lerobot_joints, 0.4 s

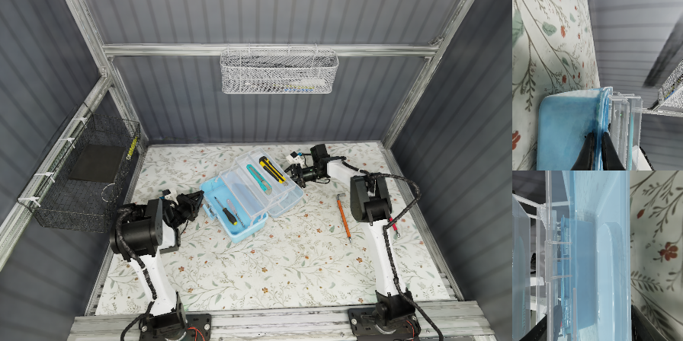R joints 10 149 116 -33 -71 16, 499 -49 49, -5 95 -30, 16 -29 -94, 58. L joints 11 115 31 72 43 -82, 425 269 73, 83 -53 -17, 14 -9 99, 6. Camera -120 84 879, 63 -3 -77, -4 -100 1
{"right_j1.pos": 10.3, "right_j2.pos": 149.4, "right_j3.pos": 116.5, "right_j4.pos": -33.5, "right_j5.pos": -70.9, "right_j6.pos": 15.9, "right_grip.pos": 64, "left_j1.pos": 10.6, "left_j2.pos": 114.9, "left_j3.pos": 30.9, "left_j4.pos": 71.7, "left_j5.pos": 42.6, "left_j6.pos": -81.6, "left_grip.pos": 7}

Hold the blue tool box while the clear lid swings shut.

{"right_j1.pos": 11.1, "right_j2.pos": 136.3, "right_j3.pos": 101.3, "right_j4.pos": -15.2, "right_j5.pos": -65.4, "right_j6.pos": 30.1, "right_grip.pos": 77, "left_j1.pos": 10.6, "left_j2.pos": 114.9, "left_j3.pos": 30.9, "left_j4.pos": 71.8, "left_j5.pos": 42.7, "left_j6.pos": -81.4, "left_grip.pos": 0}
